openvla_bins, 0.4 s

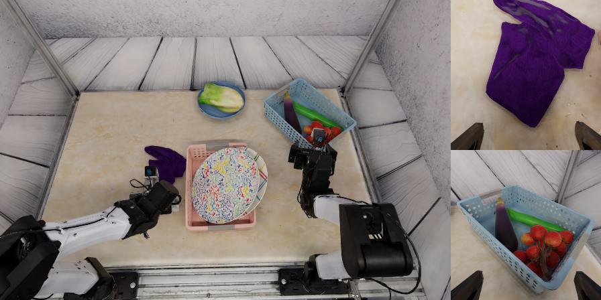R 283 -15 910, 21 -64 74, 98 14 -16, 87. L -221 148 908, -9 -16 98, 99 -7 8, 87. Camera 901, 1 -52 -86

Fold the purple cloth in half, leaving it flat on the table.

128 128 128 128 128 128 255 129 132 140 128 128 128 255
